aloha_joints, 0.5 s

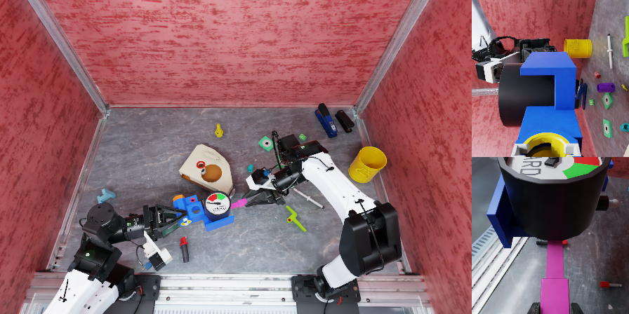R joints 20 93 73 -75 -67 -94, 204 -66 223, -34 85 -40, 93 37 -1, 17. L joints -18 27 18 2 57 95, 147 107 247, 26 -96 -8, -3 8 -100, 36. Camera -83 -38 924, 52 1 -85, 1 -100 -1
[-0.312, 0.471, 0.321, 0.029, 0.991, 1.662, 0.38, 0.351, 1.619, 1.277, -1.305, -1.170, -1.649, 0.18]

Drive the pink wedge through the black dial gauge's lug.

[-0.311, 0.471, 0.321, 0.029, 0.990, 1.662, 0.00, 0.397, 1.589, 1.257, -1.208, -1.171, -1.536, 0.00]
